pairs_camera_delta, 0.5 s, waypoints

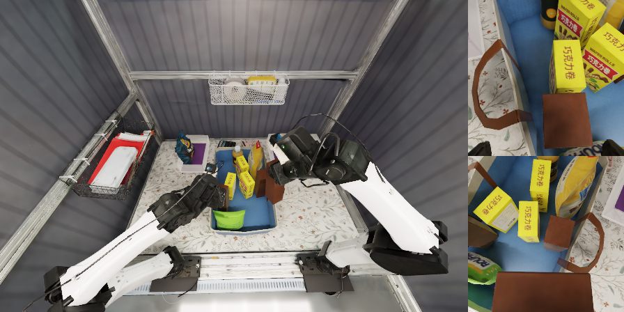R 150 52 539, -24 15 96, 90 -34 27, 42. L -83 135 613, 20 -7 98, 96 19 -18, 77. Camera 797, -1 -63 -77

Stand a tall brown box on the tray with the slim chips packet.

R: position x=+68 y=-43 z=+14 rotation rx=+1.8 ry=+2.3 rz=+0.8 grip=-8 | L: position x=+18 y=+25 z=+1 rotation rx=+0.6 ry=-0.2 rz=+0.1 grip=-1
